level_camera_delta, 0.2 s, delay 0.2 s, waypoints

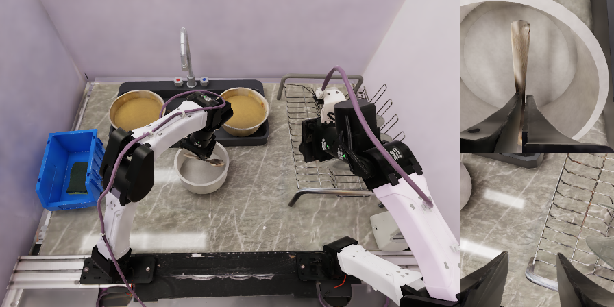R 219 582 382, -23 65 73, 96 1 29, 50. L -76 768 449, -33 94 9, 28 1 96, 8. Camera 860, 2 86 52, 100 -2 0

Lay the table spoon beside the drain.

R500500500500500500501 L494468491501500499492
